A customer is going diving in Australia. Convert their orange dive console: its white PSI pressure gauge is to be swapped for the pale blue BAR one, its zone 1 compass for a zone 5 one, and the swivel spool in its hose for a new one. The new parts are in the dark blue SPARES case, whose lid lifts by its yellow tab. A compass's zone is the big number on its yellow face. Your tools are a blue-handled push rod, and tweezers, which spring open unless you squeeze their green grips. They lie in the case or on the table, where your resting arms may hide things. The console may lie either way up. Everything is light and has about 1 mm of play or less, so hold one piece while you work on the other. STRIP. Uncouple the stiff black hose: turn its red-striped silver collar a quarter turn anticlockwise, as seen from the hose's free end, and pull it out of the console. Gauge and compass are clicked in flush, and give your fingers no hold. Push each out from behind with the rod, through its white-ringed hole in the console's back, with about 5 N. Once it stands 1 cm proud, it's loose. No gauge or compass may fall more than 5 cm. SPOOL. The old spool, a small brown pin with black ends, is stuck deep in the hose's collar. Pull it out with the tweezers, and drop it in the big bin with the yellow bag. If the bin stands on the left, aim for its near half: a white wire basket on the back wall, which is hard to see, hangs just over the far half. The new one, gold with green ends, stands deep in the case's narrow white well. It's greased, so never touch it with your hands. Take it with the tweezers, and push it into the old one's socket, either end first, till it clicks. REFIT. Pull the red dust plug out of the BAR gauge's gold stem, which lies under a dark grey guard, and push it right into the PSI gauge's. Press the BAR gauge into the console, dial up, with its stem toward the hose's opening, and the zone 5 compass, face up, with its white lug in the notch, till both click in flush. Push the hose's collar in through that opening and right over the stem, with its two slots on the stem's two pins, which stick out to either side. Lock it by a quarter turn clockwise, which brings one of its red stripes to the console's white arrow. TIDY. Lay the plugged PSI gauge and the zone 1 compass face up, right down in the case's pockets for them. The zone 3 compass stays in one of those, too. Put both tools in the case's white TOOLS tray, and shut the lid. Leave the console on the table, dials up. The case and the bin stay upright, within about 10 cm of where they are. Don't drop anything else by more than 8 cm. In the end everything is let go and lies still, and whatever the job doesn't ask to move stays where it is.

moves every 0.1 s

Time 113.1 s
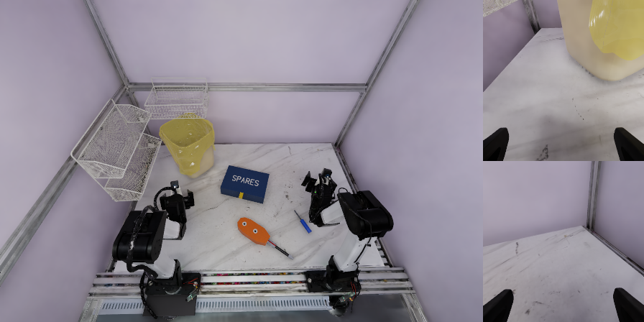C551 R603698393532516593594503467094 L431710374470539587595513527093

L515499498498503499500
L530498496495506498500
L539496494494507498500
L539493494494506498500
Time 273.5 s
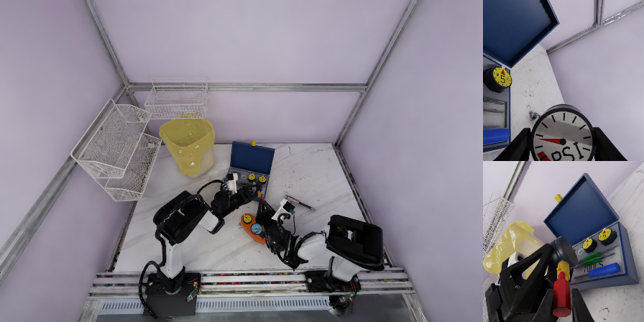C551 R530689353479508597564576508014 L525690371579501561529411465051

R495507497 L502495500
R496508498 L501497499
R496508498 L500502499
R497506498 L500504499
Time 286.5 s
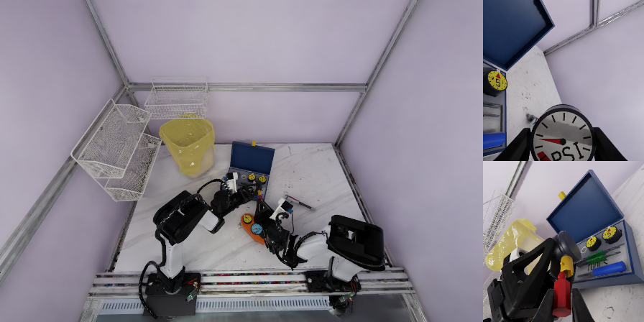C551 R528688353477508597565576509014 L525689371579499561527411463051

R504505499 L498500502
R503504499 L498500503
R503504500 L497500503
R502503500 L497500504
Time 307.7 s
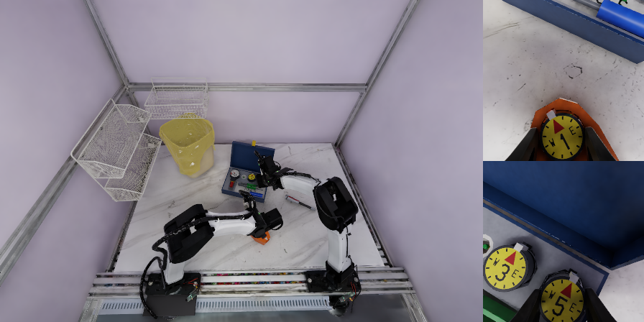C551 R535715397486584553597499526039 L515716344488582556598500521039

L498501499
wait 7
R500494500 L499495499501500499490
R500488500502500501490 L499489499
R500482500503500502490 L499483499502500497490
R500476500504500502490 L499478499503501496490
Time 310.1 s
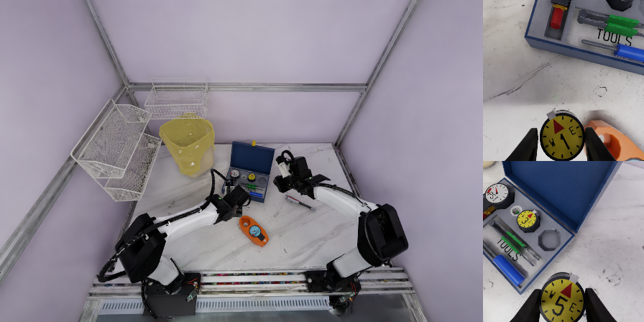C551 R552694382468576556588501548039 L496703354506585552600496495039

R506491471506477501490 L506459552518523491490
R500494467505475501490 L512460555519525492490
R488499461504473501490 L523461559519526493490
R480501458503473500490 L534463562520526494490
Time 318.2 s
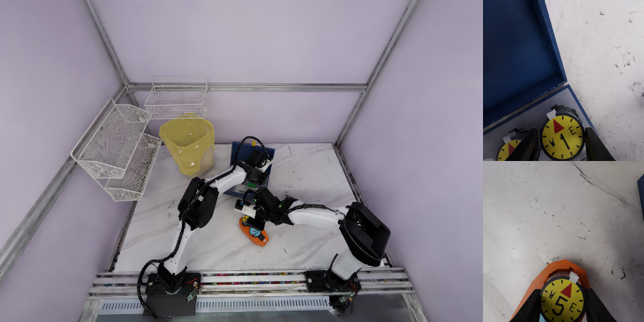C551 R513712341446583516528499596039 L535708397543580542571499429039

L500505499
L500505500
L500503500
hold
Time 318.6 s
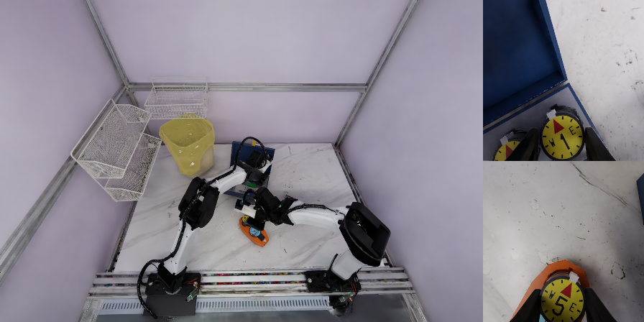C551 R513712341446583517529499596039 L535709397542581541571499429039

hold
hold
hold
R500504500 L500502500
R500506500499499499490 L500504500
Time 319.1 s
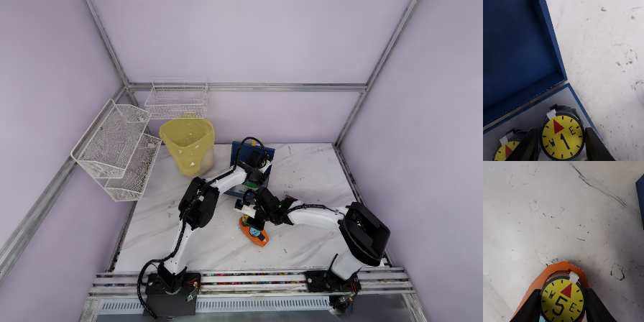C551 R513712342446582517529499596039 L535709397542581541571499429039

R500508500 L500506500
R500509499499499498490 L500509499499500501490
R500508499499499498490 L500512499
R499507499 L500513498
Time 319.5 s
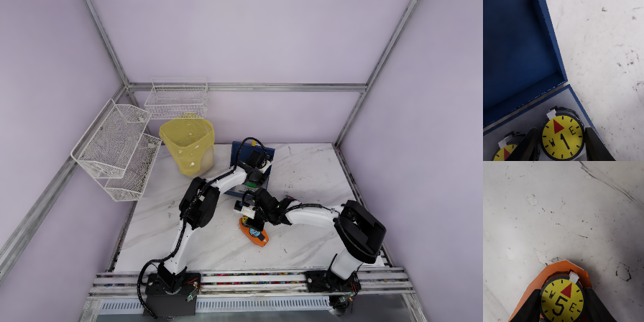C551 R513715341448584515528500596039 L535711397542581541571499429039

R499504500 L499510499
L499505499
L499503500
L499503499
L499503499
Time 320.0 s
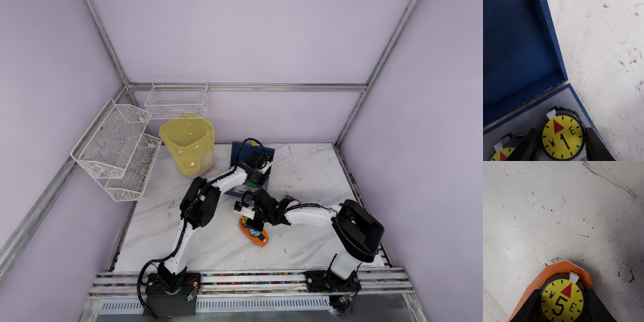C551 R513716341448584515528501596039 L535712397542581541571499429039

L499504499
L499504499
L498504498
L498504498
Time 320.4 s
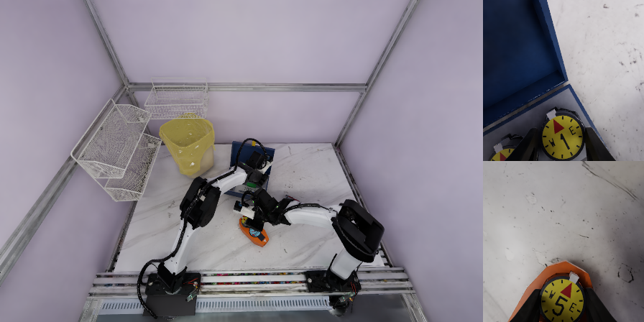C551 R513716341448584515528500596039 L535712397542581541571499429039

L498503499
hold
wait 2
R500501500 L500500500500500500516
L500500500500500500516
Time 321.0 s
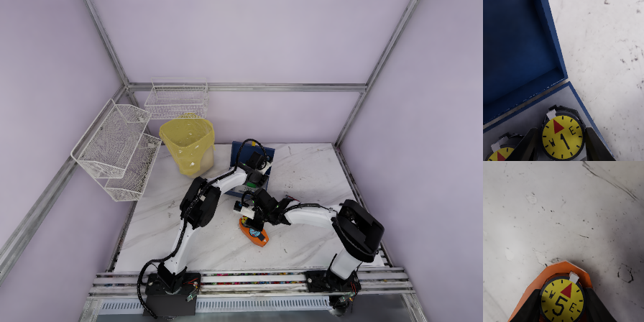C551 R513716341448584515528500596039 L535713397542581541571499429046

R500501500499500500517 L500500500500500500515
R500501500499500500517
R500501500500500500516
R502502499
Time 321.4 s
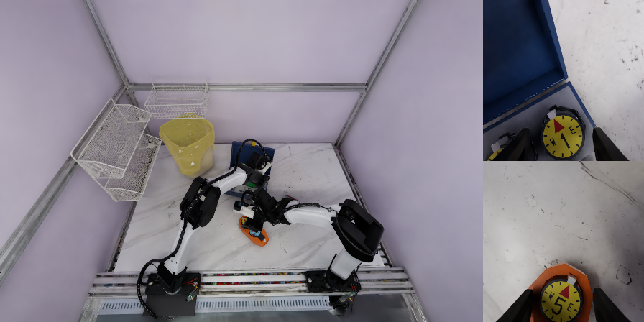C551 R512716342448584515528500596055 L535713397542581541571499429053

R502503498
R502503498
R502494498 L500484500501500498500
R503485497 L500469500503500497500
R503485497 L501464500504500496500
R501485498 L501460500505500496500
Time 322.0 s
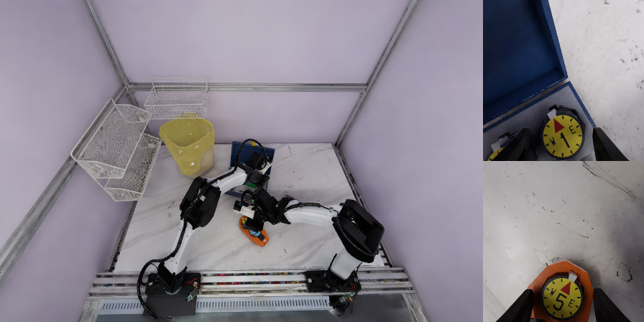C551 R513715341449585514528501596055 L535712397542581541571499429053

R500486499 L501457500505500496500
R501489499 L501457500505500496500
R501490499 L500460500504500496500
R500489499 L500461501504500496500
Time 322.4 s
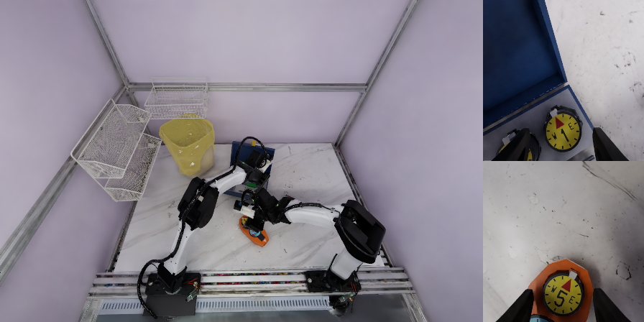C551 R513714341449585514528501596055 L535708397543580542571499429053

R499490500 L500461500504500496500
R499493500 L501460500505500496500
R500498500 L501461500505500496500
L501464500504500496500
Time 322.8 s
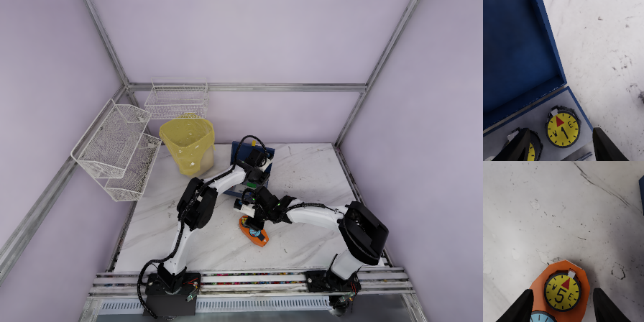C551 R513712341448584515528500596055 L535706397544579543571499429053

L500467500504500496500
L500469500503500496500
L501470500503500497500
L501470500503500497500
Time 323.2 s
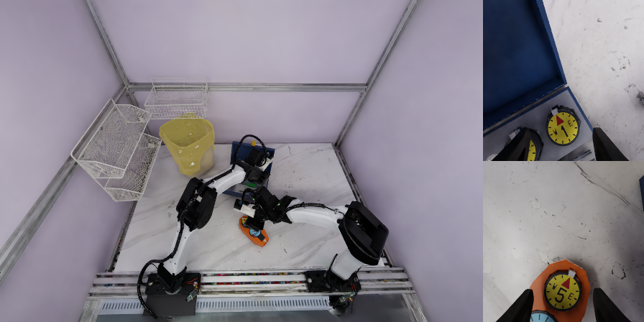C551 R513712341448584515528500596055 L535704397544579543571499429053

L502472500503500497500
L501481500503500497500
L500493499
L500504499
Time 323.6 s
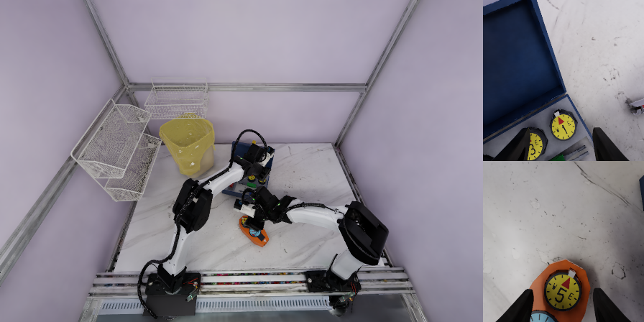C551 R513712341448584515528500596055 L535695397546575547571500429053

L500509499
L500510499
L500509499
L500509499
L500508500
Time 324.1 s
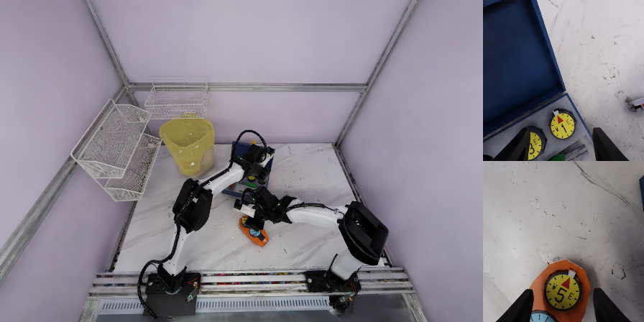C551 R513712341448584515528500596055 L535696397546576546571500429053

L500506501
L500505501
L501504501
L501504501
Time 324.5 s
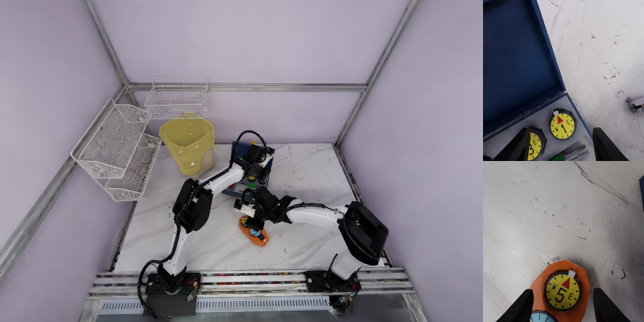C551 R513712341448584515528500596055 L535697397547575546571500429053

L500504500
L500504501
R500501500499500500460 L500504500
R500501500500500500460 L500504500
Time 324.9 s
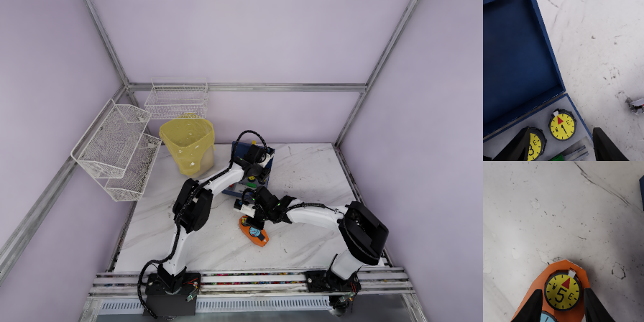C551 R513712341448584515528500596027 L535697397547575546571500429053

R500501500500500500475 L500504500
R500501500 L500503500
hold
hold
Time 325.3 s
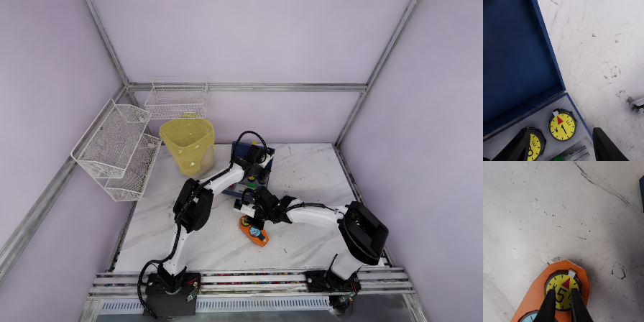C551 R513712341448584515528500596013 L535698397546576546571500429053

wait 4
R500505499
R500510499
R501514499
R501516499
R501515499
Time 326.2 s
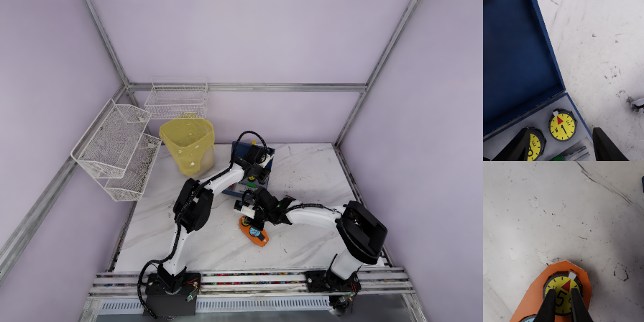C551 R513714341447584515528500596013 L535698397546576546571500429053

R500514500
R500513500
R501516499
R503515498498500498500
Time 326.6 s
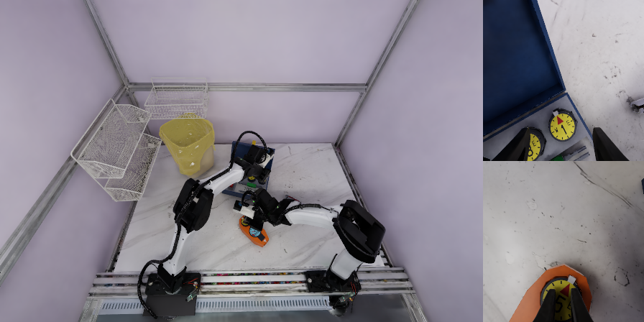C551 R512715342446582517528499596013 L535698397546576546571500429053

R504514497497500497500
R505512496497500496500
R504510496497500497500
R504509497498500497500
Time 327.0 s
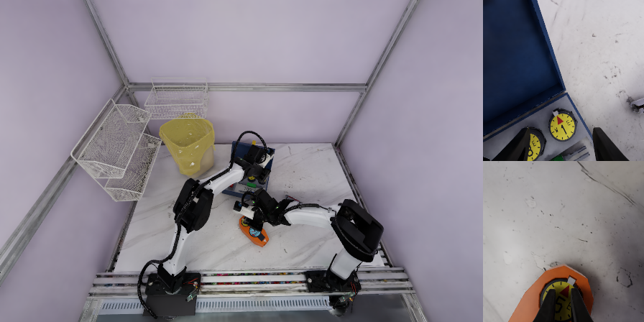C551 R512716342446583516528499596013 L535698397546576546571500429053

R504509497498500497500
R504508497498500498500
R504507497498500498500
R504507497
R504507497
R504506497
R504506497
R504506497
R504506497
R504506497
R504506497
R504506497
R504491497 L497501498500506499500
R504476497 L495504496501512498500
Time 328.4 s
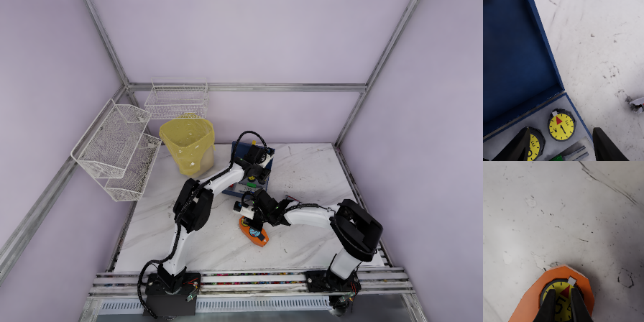C551 R512717342447583515527500596013 L536698397548576545569499428053

R503471498 L494505495501514498500
R505457501 L490506494502517497500
R504444505502501503500 L491501494503521495500
R512444515506502508500 L493498492505523494496
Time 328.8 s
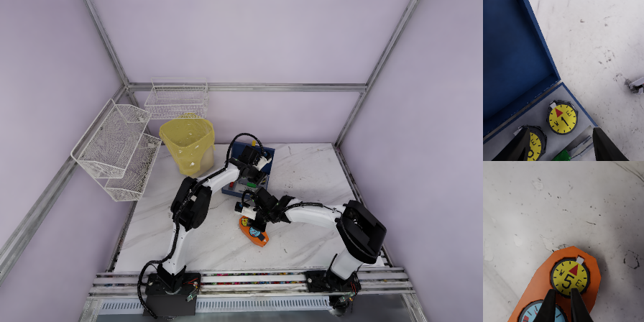C551 R516713339453588510527504596013 L532703395555576535557496418053

R520450523508503512500 L494494492505523493500
R526463525508503512500 L496493491505521493500
R530476521507502511500 L497491490505520493480
R528480519507500511500 L497493490505519494480
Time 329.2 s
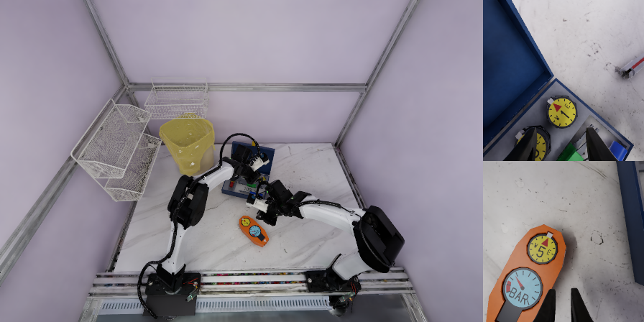C551 R528709345450585514533504594013 L530703394564572526542496409036

R528478522509500513500 L496496489504519494490
R516474522511499513500 L497497490503515496500
R515473523512499514505 L496500489502515496481
R518474525512499514505 L495503488501516496481
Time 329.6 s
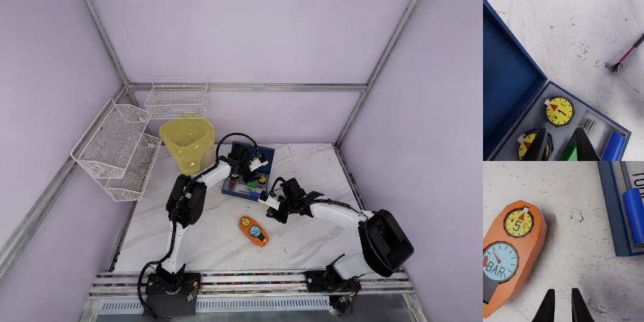C551 R538711349446583516537506593015 L530702393570569520529498404017

R525475526512499514500 L493505488500518496490
R518475524512499512500 L493507490499514497500
R517475523513498512514 L494508490499514497494
R519475523513497512514 L495508488499516497494
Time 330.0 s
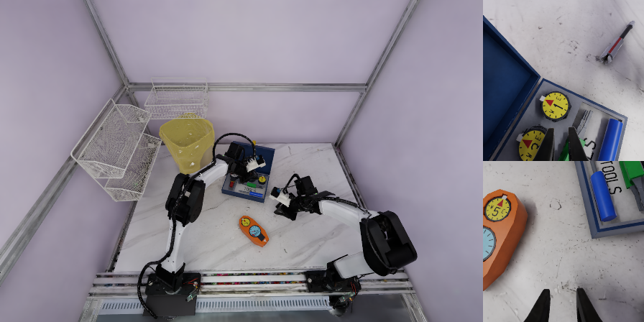C551 R548711354441578520540507592027 L528702392573567512516499401006

R527477526513499512507 L495507488499518496500
R521478523512499510500 L495506490499514497500
R520482520512497509513 L493508488498514497500
R523485521511497509513 L493508486498516497500
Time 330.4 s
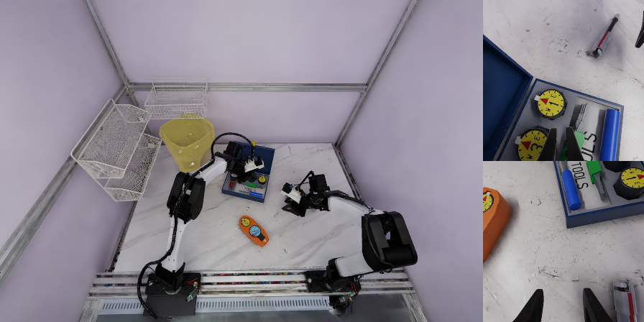C551 R558710359437573525542506591039 L526703392576565504504501400004

R530486523511498510507 L493508486498518496500
R523484521510499508500 L493508486497514496500
R521482521511498508500 L492508484496514496500
R520480523512498508500 L492507484496515496500
